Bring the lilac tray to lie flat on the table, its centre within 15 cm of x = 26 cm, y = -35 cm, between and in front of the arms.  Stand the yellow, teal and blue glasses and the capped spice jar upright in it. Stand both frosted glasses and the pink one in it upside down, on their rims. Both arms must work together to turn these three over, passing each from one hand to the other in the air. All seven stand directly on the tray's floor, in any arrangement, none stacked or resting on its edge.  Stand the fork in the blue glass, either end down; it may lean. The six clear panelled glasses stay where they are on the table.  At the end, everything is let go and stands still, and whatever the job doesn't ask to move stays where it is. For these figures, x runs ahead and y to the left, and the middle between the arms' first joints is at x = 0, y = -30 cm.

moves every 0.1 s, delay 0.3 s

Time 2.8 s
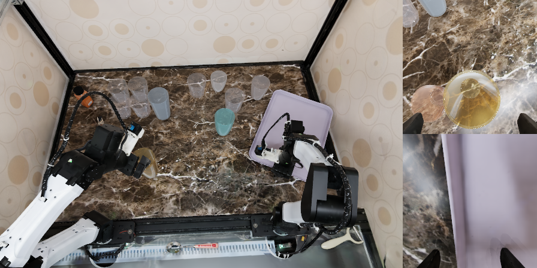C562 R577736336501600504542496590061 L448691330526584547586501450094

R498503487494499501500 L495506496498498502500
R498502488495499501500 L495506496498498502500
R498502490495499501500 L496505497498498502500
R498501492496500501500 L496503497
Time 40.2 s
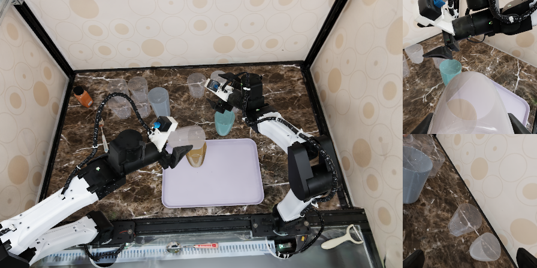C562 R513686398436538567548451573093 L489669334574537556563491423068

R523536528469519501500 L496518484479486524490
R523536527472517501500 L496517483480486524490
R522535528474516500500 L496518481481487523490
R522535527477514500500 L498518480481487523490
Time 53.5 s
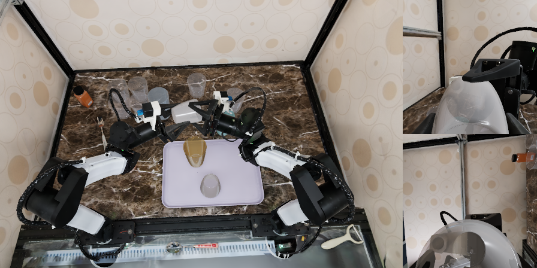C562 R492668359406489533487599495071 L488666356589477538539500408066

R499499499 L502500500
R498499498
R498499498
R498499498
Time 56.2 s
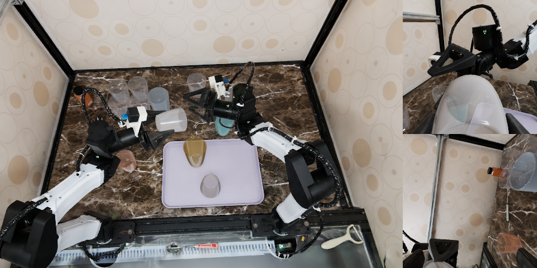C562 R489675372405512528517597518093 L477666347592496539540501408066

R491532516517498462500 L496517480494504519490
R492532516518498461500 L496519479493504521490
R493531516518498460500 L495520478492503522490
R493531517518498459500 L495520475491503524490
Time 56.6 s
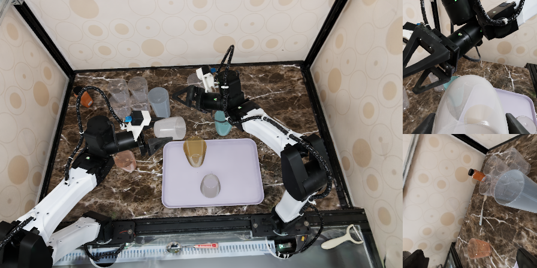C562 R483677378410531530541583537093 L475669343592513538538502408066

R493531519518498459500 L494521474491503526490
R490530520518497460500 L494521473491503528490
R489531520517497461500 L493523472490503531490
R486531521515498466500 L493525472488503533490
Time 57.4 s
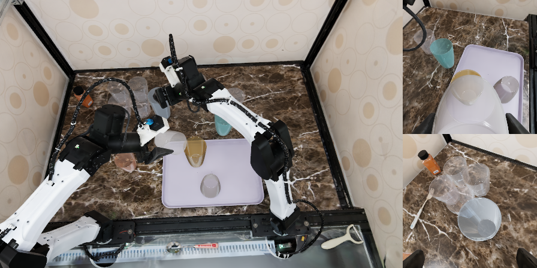C562 R468685391437563545571523566093 L477672333577557530532505406066

R499520508502501488500 L495525465490502532490
R503515502501501491500 L495528466491502527490
R503510500500500494500 L495528468492501523490
R504508498499500495500 L492526476493500517490
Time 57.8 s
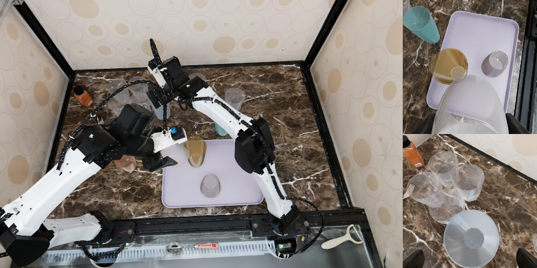C562 R462691397446567551572506569093 L481675325556580519525506403066

R504508498499500496500 L491522483494499513490
R504508498499500496500 L490514490495498509490
R504507498499501497500 L491511492496498507490
R503507498498501497500 L492510491495499506490
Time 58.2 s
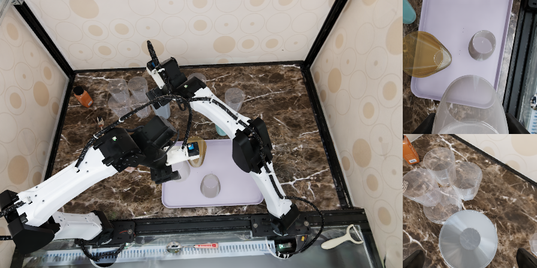C562 R462692398448568552572502569093 L483682317540591513519505402066

R502507498 L492509491496500505490
R501506498 L492508491496500504490
R500503499 L493508491496500504490
L493507492496500504490
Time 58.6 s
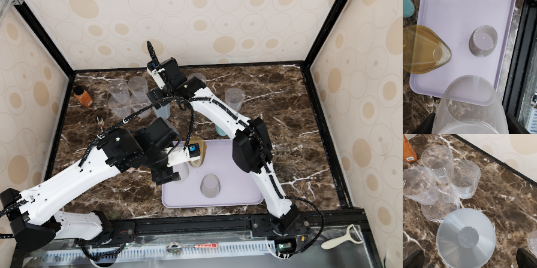C562 R463693398450569552573501569093 L482683317537592513521505402066

R499498500 L494507494497500503490
R499498500 L496505496497500502490
R499498500 L498504497
R499498500
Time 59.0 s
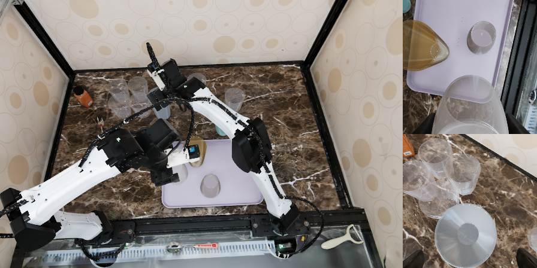C562 R463695397451571551573500569093 L481684316535593511521504402066

R499498501
hold
hold
hold
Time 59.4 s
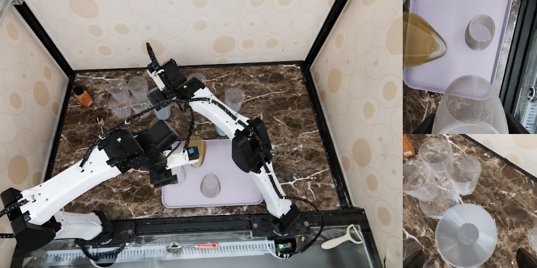C562 R463695397451571551573500569093 L480685315533594510521503402066

hold
hold
hold
hold
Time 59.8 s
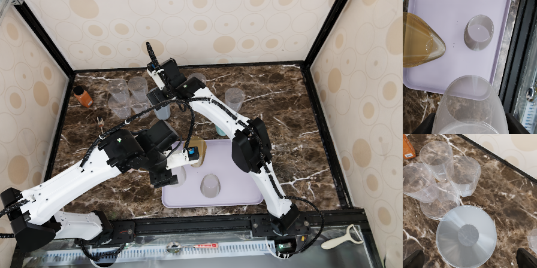C562 R463694397451570551573500569093 L480685315534594509521502402066

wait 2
R498503502501500501500 L503504502502500498490
R496505505 L506507504503500497490
R493513505 L507516505503500496490
R490521505 L508519506504500495490
R489523505 L508527505504500495490
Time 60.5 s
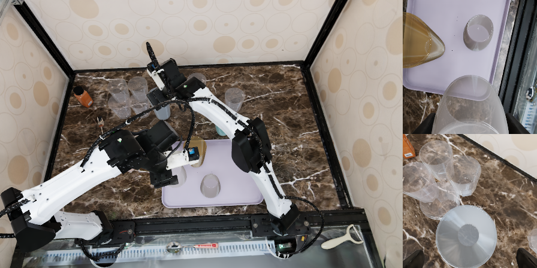C562 R463694397451570551573500569093 L481686315533594509521501402066

R489523505502499501500 L508531505504500494490
R491525506 L508533505505500493490
R492526508 L509533506505500493490
R494525508 L510533506505500493490
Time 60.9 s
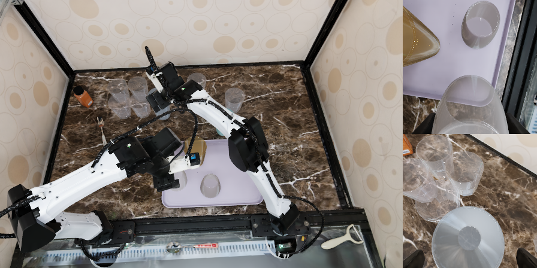C562 R460700398451571551572500569093 L480698315532594507521501402066

R494523508 L511532506504500493490
R496518506500500500500 L510531505504500494490
R497514505 L509530504503500496490
R498507503 L508524504502500496490
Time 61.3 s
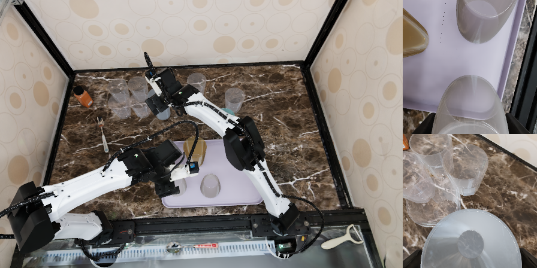C562 R458707400451571551572500569093 L479712314532594507521501402066

R498500504 L508519503502500497490
R498494504503500502500 L507512503502500497490
R498494504503500502500 L506509502
R498494504503500502500 L505505502
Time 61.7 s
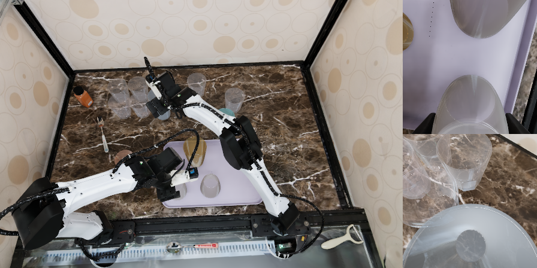C562 R458713400452573549572500569093 L479724313532594507521500402066

R499495503 L502505500
R499496502502500501460 L500504499
R500497501501500501460 L499504498
R501499500500500500460 L499504498
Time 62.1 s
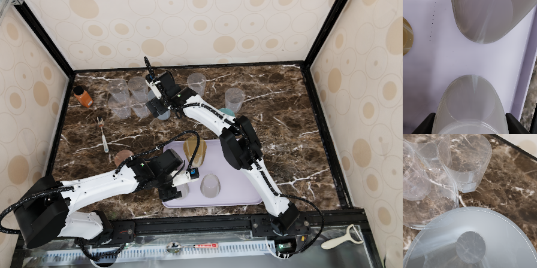C562 R457712400451571550572500569093 L480725314535593509521502402066

R501499500500500500460 L499504498
R501499500500500500460 L499504498
R502501499 L499504498499500502528
R503503497498500499490 L498504498499500502528
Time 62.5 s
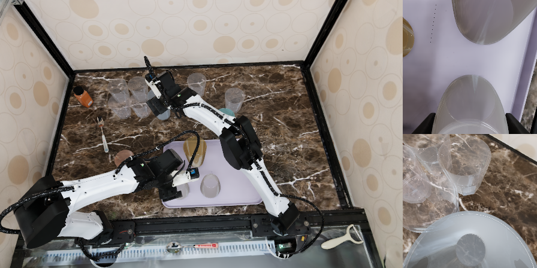C562 R457712401451571551572500569081 L480726314535593510521502402066

R504497496497500498490 L495505496498500503525
R506490494496500497490 L495499498499500502500
R505478495497500498490 L494489498499500501500
R502466497499500499490 L492481497499500502500
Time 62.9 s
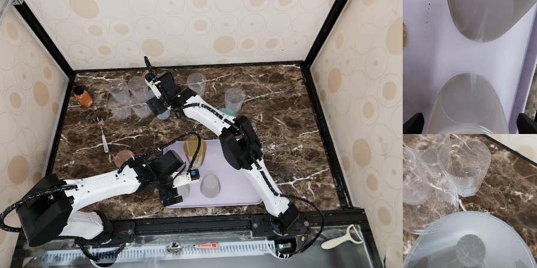C562 R457712401450570551572500569081 L480728313534594508521501402092

R501460499501499501490 L492467499
R501460499502499502490 L495452503502499498500
R509468492 L497443508504496495500
R515468485500498500490 L493444508505494495500
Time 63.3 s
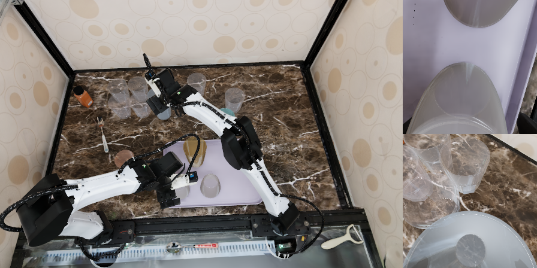C562 R457707400451572550572500569081 L477728311529596505521498402093

R525457476500497500490 L480450514505486494500
R532442468501496501490 L469454520506479494500
R539428463503495503490 L459462527509470492500
R544425461504494504490 L454468529511464491500
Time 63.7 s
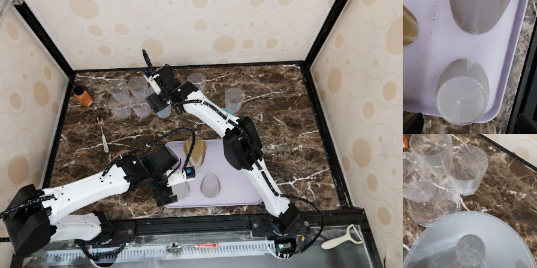C562 R459705399453573549572500570081 L476715311533594508523500403093

R549431458503492503490 L452480528511460491500
R550439455501491502490 L452488526510458492500
R551447452499490501490 L456491526510458491500
R552452448498489500490 L459490528512459490500
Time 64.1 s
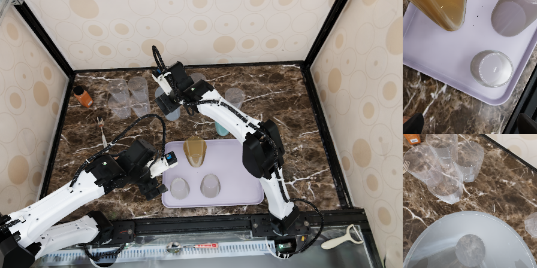C562 R471690388451573547569500572081 L464705317537590525550503413093

R553453446498489500490 L459489531513461489500
R553452445499489500490 L459489532514464489500
R551455446500489501490 L457490534513468491500
R550459447500490501490 L457491534513473493500
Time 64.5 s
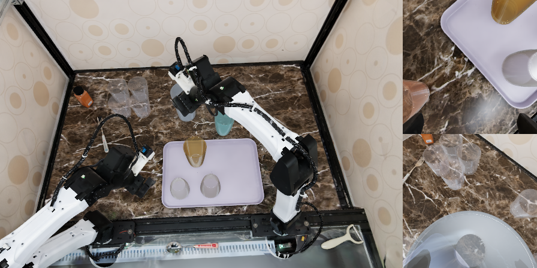C562 R488674377447572545565500576081 L450707320529586543580503440093

R545473453500492501490 L463492532512479495500
R540484458500493501490 L470494528511484496500
R532505464499494501490 L482496521509491498500
R525518469498495501490 L490496518508496499500
